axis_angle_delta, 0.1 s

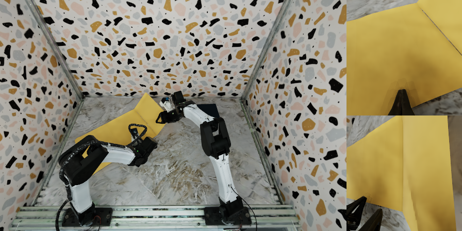R 480 1 76, 16 68 -71, 52 -67 -53, 58. L 355 140 28, 76 31 -57, 34 -94 -6, 0. Camera -145 -44 875, 64 -3 -77, -1 -100 2

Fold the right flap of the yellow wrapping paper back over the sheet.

right position: 0.9 0.1 3.1; rotation: 0.19 -0.97 -0.18 5.1; gripper: 5.9
left position: -1.2 2.1 1.6; rotation: -0.53 -0.84 0.12 4.0
